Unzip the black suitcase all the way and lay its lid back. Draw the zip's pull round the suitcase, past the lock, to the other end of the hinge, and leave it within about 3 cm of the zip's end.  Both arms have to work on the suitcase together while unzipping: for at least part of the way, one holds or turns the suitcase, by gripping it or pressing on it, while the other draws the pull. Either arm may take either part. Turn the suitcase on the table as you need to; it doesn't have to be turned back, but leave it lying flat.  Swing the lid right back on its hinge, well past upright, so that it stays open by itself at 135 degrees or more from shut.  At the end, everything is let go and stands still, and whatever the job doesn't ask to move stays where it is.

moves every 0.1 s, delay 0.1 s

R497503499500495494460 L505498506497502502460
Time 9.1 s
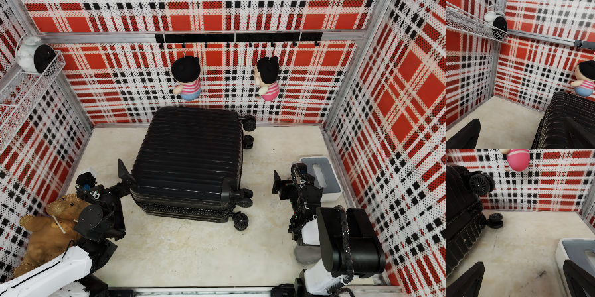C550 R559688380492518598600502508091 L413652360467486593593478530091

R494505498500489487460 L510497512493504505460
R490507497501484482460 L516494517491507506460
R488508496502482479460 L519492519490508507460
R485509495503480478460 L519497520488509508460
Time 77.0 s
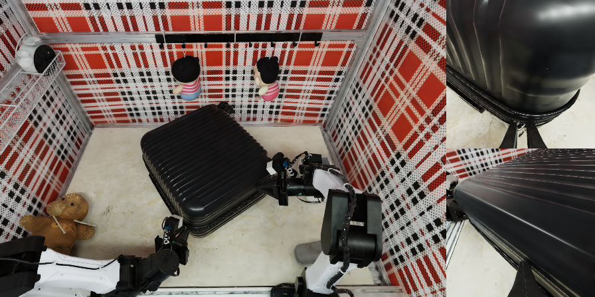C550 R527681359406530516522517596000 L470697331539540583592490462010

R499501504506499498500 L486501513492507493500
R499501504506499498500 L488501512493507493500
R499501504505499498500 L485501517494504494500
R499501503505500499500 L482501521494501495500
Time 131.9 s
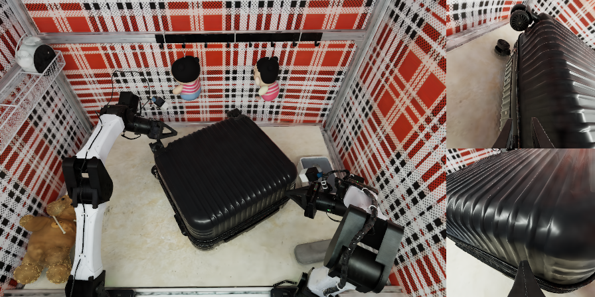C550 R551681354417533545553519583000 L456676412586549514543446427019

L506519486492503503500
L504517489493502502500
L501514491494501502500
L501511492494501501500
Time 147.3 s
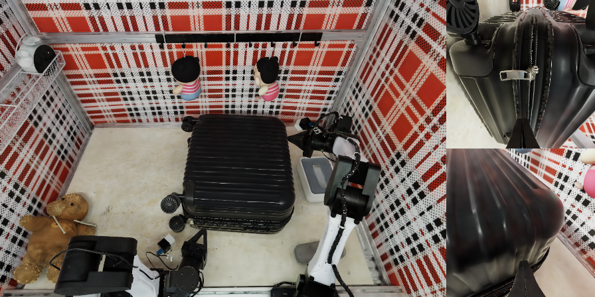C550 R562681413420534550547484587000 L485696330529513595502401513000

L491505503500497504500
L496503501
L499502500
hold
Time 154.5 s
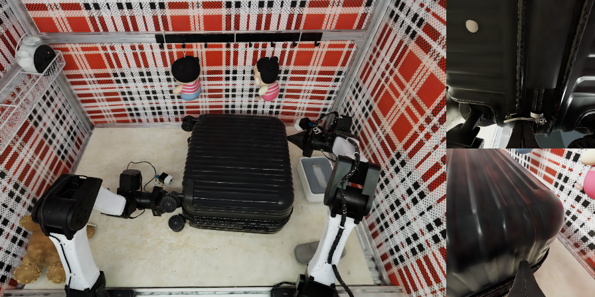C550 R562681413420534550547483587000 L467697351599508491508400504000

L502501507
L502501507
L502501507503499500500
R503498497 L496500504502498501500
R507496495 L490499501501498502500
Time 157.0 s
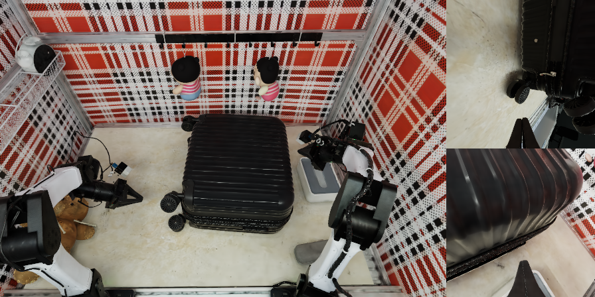C550 R570680394442559556549471582000 L430691351575565510565424500000

R519495470499504498500 L462488473493489524500
R516494470500504500500 L462487474495489524500
R514493471500503502500 L463486474496488524500
R513493470500503503500 L464486473497488523500
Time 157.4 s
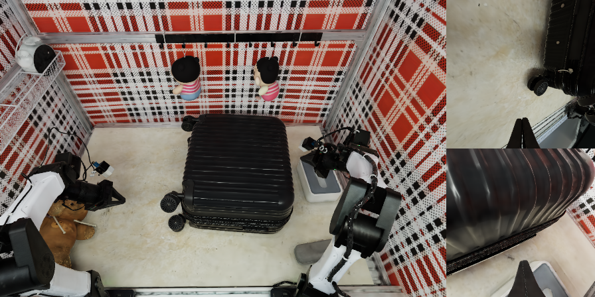C550 R570681386440559554549473583000 L417686346555581520582443506000

R511492472500503505500 L464485472498487523500
R508492472500502507500 L465485473499486522500
R505492473500502509500 L467485472500485521500
R503492474500502511500 L469484472502485521500
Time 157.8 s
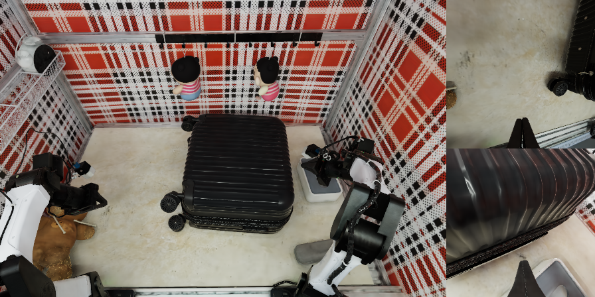C550 R569682380435555553549478584000 L406679341531590531592464514000

R499492475500502514500 L471484472504485520500
R497491477499501516500 L473484472506485519500
R495490479499502517500 L477487472507485517500
R496490481498502518500 L480491472508486515500
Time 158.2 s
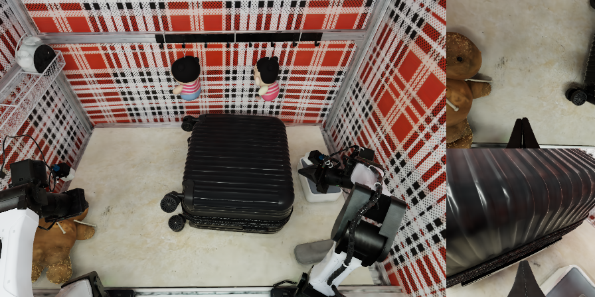C550 R565681374426545550550485586000 L398670335505589546596482523000

R497493482497503519500 L483493473510486514500
R499493484496503518500 L484492476512487513500
R503496488496504514500 L489496485508490509500
R504498489495504512500 L490496489508491508500
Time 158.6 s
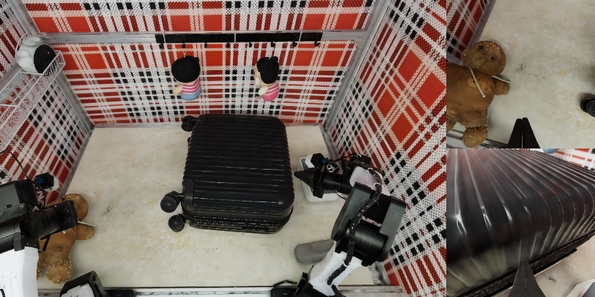C550 R561680371419532548549495587000 L394665326486579559594493532000

R506498490495505511500 L491498492508492507500
R506499491494505511500 L491498491509492507500
R508500492494505509500 L493498494507494505500
R509500493495505507500 L493499496506494504500
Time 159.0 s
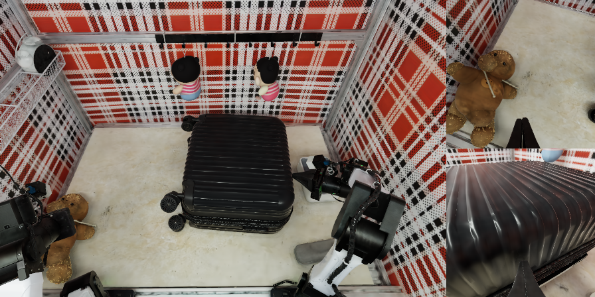C550 R559679369416525548550501587000 L392662323477572566593497536000

R509500493495505506500 L494501498505495503500
R509500492495504506500 L495500496505495503500
R508500492494504507500 L495498496506495503500
R508501492494504507500 L494498496506495503500
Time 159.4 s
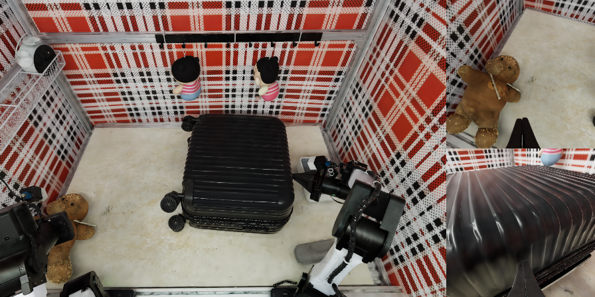C550 R559679369415522548550504587000 L392660321472567569592499539000

R508500493494504506500 L494500496505495502500
R508500493495504504500 L495501499503497501500
R508499494494504503500 L498503502
R508500494494504503500 L499504503
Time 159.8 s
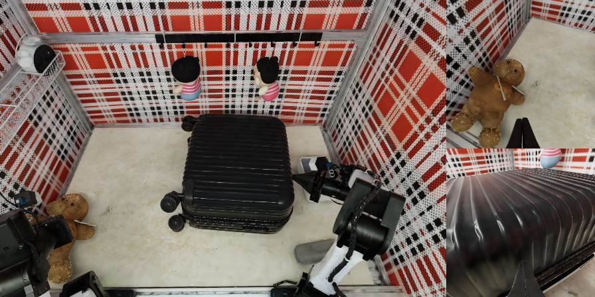C550 R559679368415520548550506586000 L390659319466563570590500544000

R508500494494504503500 L500504504
R508500494495504503500 L500504504
R507500494495503502500 L500504504
R506499496497503501500 L500504503
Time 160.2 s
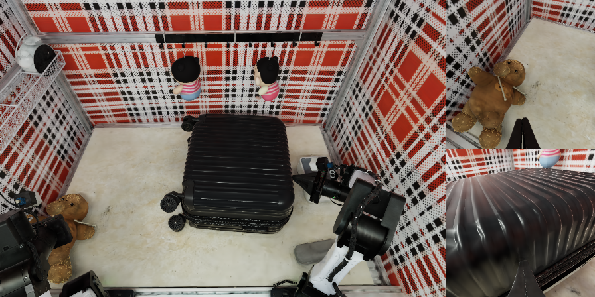C550 R559679367415519549551510585000 L390660320466563570590500544000

R505499499 L500502502
R502499500
hold
hold
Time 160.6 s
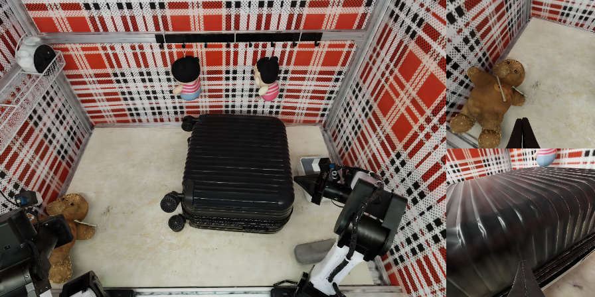C550 R560679367415519550552513584000 L390660320467563570590499543000

hold
hold
hold
hold
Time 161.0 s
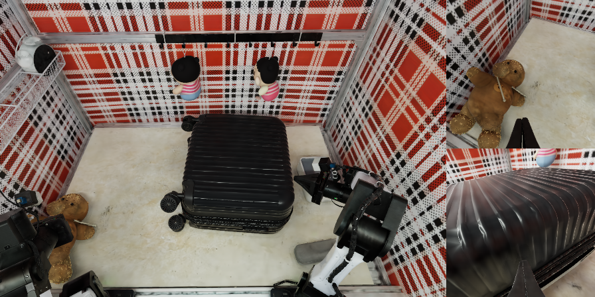C550 R560679367416519550553511584000 L390660320467563570590499543000

hold
hold
R497503502499499500500
R492504506499498500500
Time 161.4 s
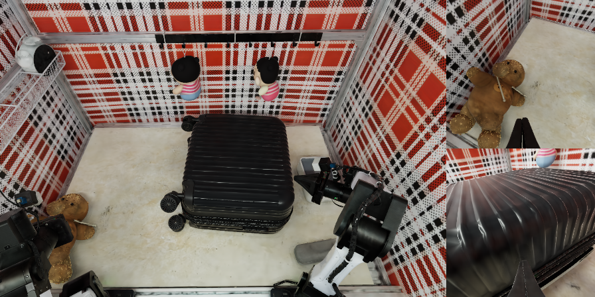C550 R560679367416519550553511584000 L390660320467563570590499543000

R486504505498497501500
R481503503498496502500
R476499501498494503500
R473497498498493504500
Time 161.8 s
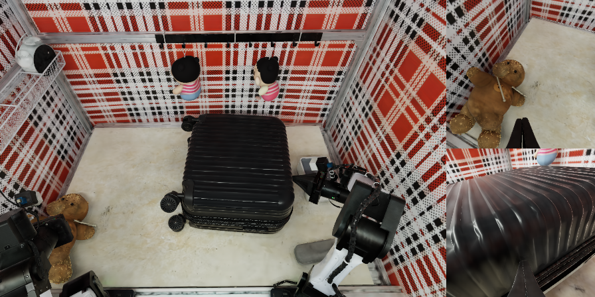C550 R559680368416519550553513584000 L390660320467563570590499543000

R472488499499492504500
R472479498501492504500
R473471498502492504500
R474463498503492505500
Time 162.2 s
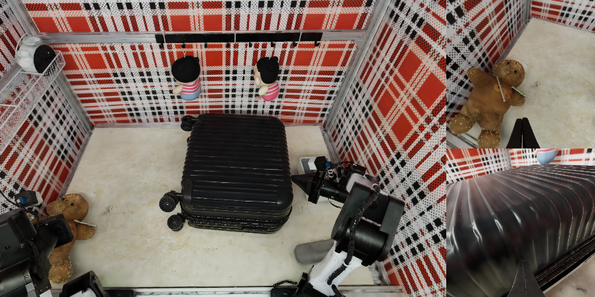C550 R557679368415522549552513584000 L390660320467563570590499543000

R475457499503492506500
R474454499504492506500
R472452498504492505500
R471450498504492503500
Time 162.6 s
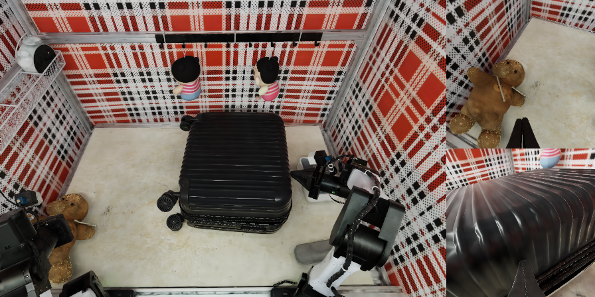C550 R555671368415522547551511586000 L390660320467563570590499543000

R468447498503492503500
R466446498502491502500
R462443498500491501500
R459442497499490500500
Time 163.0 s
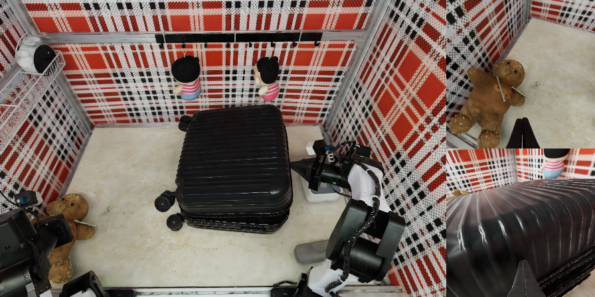C550 R552659368415524547549507587000 L390660320467563570590499543000

R456443497498490499500
R454446497496490498500
R453452498494492497500
R452457498492493496500
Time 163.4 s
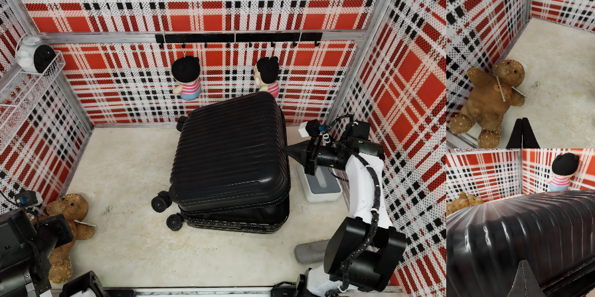C550 R542639369414528542544501590000 L390660320467563570590499543000

R451462499492495496500
R449466500491496495500
R447472501490497495500
R446476502489498495500
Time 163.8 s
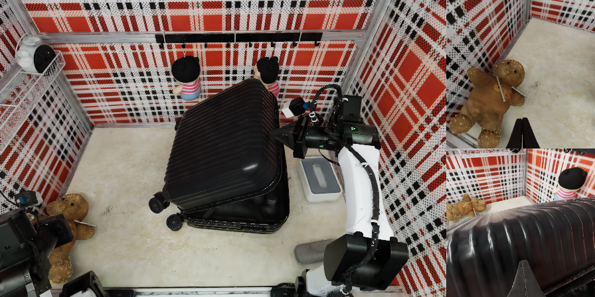C550 R530624370415534541542496591000 L390660320467563570590499543000

R447483503488499497500
R450491505487500497500
R459500504487501498500
R457504505488501498500
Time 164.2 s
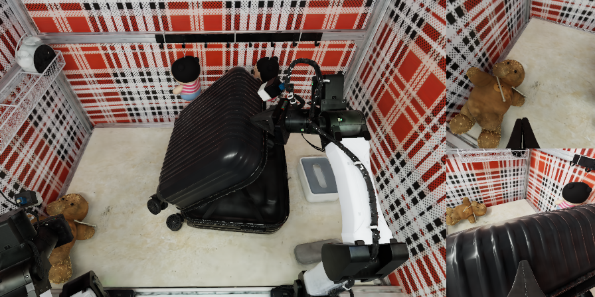C550 R516613371417537542543494590000 L390660320467563570590499543000

R455507506488501498500
R457509506488500498500
R454512506488499498500
R453515507488500497500
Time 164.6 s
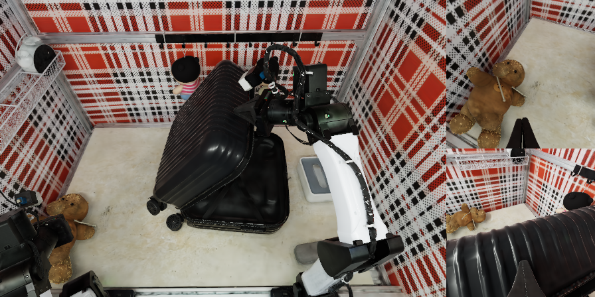C550 R506606371418536544545494589000 L390660320467563570590499543000

R457518507488500497500
R456521507489499497500
R460525507489499497500
R461526508489499496500
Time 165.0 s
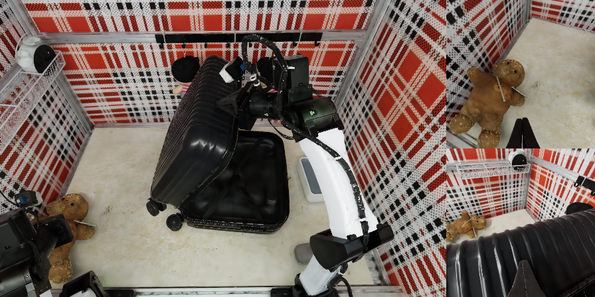C550 R496602372417533545545493589000 L390660320467563570590499543000

R464529508489499496500
R468531508488499495500
R472534507488499495500
R474535507488499495500
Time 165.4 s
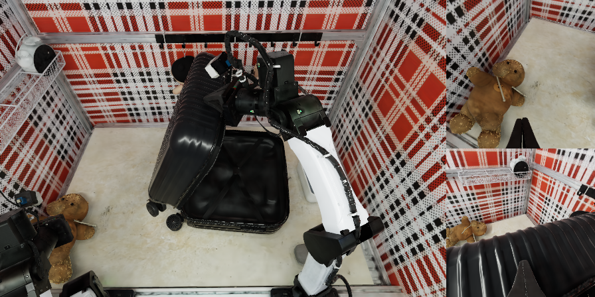C550 R489599373416531545545493589000 L390660320467563570590499543000

R476536507488499494500
R476537507489499494500
R476537507489499494500
R477538507488499493500
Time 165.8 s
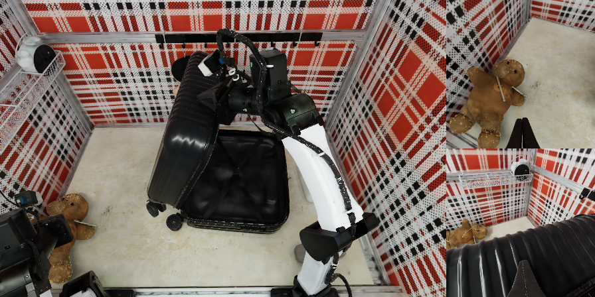C550 R486598373416530546545492589000 L390660320467563570590499543000

R477539507488499493500
R479540507488499493500
R483541507488499493500
R485541507488499493500
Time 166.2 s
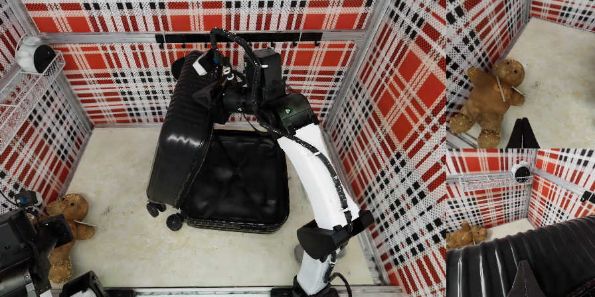C550 R483598373416529545545492589000 L390660320467563570590499543000

R485542507488499492500
R500500500500500500500
hold
hold
R498502500
R498502500
R498502500
R499502500
R499502500
R499502500
R499502501
R499502501
R499502501
R499502501
R499502501
R499502501
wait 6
R510483500502501504540
R520464499504502508540
R533464497505503509531
R541466495506504510506
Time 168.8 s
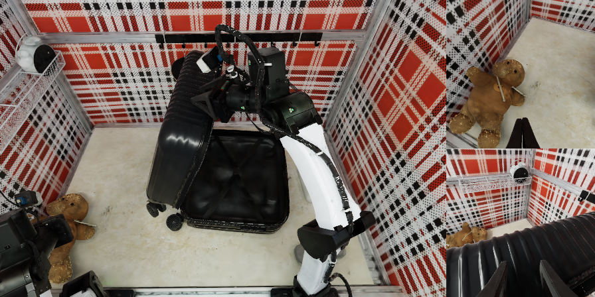C550 R487594374416527546547495588041 L390660320467563570590499543000

R540474495506505508500
R540474492509506510500
R540472491513507511500
R533474492513506510500
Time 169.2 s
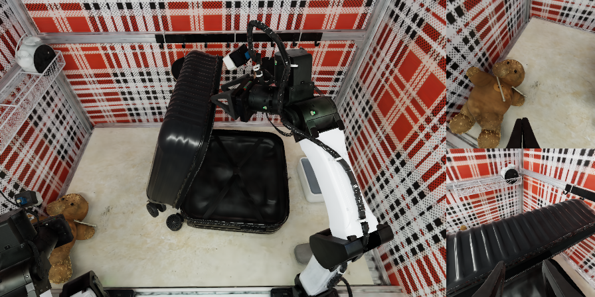C550 R499597374418526551553501585044 L390660320467563570590499543000

R535472493516508511500
R535475493518508512500
R529478493516507510500
R526480493518506510500
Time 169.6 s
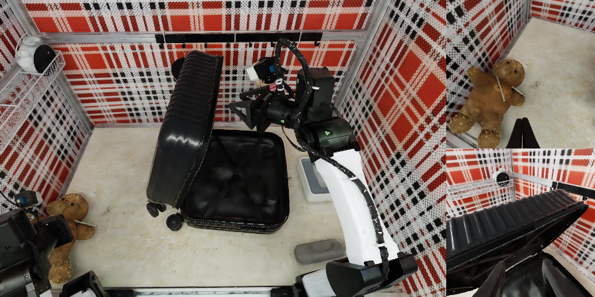C550 R512602372422520559561505579044 L390660320467563570590499543000

R521484491521504510500
R512500487520501510500
R504502485521498510500
R498487488522497509500
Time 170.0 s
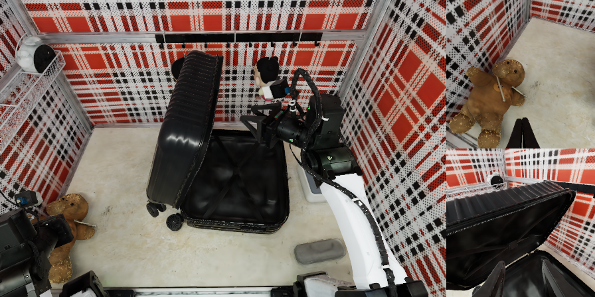C550 R516613370422511562563505578044 L390660320467563570590499543000

R493485486523495509500
R489486483523494509500
R488488480521494508500
R486490478520493509500
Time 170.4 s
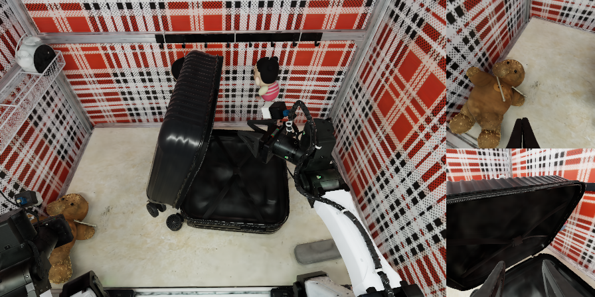C550 R513622366419503558558504581044 L390660320467563570590499543000

R486490477521493510500
R487491477520493509500
R486492475518493510500
R486491474518493510500
